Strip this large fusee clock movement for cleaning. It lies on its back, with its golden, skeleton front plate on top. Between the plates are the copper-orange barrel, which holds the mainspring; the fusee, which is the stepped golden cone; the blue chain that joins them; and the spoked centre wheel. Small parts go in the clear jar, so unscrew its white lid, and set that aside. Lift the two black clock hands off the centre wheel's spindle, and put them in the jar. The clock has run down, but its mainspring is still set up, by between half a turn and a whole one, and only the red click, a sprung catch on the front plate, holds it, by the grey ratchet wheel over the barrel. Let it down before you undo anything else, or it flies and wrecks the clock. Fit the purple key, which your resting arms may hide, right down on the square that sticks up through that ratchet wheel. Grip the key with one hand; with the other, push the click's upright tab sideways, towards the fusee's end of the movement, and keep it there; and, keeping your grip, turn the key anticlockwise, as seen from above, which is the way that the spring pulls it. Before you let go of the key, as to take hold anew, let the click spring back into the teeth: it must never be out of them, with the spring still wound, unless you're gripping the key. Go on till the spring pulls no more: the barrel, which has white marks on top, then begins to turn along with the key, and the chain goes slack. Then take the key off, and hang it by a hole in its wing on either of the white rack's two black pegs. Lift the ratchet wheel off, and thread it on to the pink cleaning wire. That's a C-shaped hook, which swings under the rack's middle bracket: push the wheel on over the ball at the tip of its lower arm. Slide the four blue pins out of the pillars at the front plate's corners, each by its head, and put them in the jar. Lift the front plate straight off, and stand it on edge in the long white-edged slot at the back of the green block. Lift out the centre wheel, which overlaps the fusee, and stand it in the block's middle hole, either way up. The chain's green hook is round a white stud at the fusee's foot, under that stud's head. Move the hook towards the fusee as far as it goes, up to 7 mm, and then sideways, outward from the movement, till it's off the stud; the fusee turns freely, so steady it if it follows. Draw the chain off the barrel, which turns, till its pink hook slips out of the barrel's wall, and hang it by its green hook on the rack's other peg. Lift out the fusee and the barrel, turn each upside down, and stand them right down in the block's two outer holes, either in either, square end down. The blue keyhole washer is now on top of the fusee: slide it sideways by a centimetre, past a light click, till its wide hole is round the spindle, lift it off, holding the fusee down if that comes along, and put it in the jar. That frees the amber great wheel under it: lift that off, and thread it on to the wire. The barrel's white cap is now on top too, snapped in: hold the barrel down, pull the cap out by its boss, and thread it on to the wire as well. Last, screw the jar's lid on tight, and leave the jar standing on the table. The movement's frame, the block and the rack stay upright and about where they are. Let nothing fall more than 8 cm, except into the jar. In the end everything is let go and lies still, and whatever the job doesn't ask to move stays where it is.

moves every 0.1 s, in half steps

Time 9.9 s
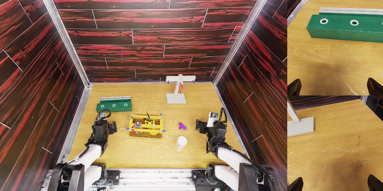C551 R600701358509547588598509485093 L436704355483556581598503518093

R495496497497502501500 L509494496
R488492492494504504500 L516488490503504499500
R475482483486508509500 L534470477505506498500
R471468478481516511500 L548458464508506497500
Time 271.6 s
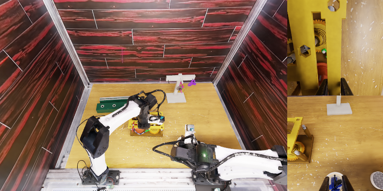C551 R555681323503558582600500497020 L504691342516599498498499400016

L504492505
L504500505
L504502502
L504502502
L504502502
L504502502
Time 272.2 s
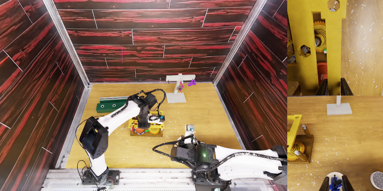C551 R555681323503558582600500497020 L504691343516599499498500400016

L504502502
hold
hold
hold
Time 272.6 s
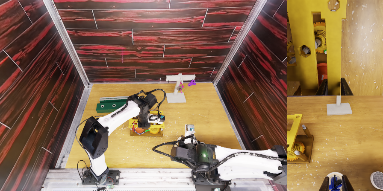C551 R555681323503558582600500497020 L504691343517599500498500400016

hold
L497500501500498500490
L494498504500496500490
L489490508503488499490
L482484513505482498490
L471472521508470493490
L463464528511462492490
L455460531514452491490
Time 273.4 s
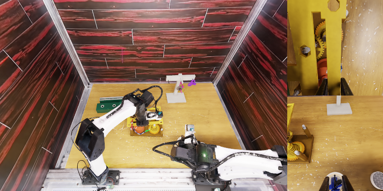C551 R555681323503558582600500497020 L502686346522597506510504401016

L454464533514448491490
L450468535514446491490
L450470540514442489490
L451470542514442487490
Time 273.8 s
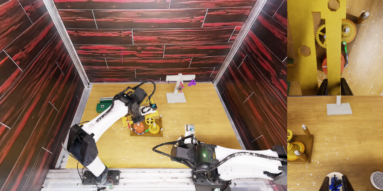C551 R555681323503558582600500497020 L495679350525595517534508406016

L453470543514442485490
L455470544514442485490
L457470545515442483490
L457470545516442481490
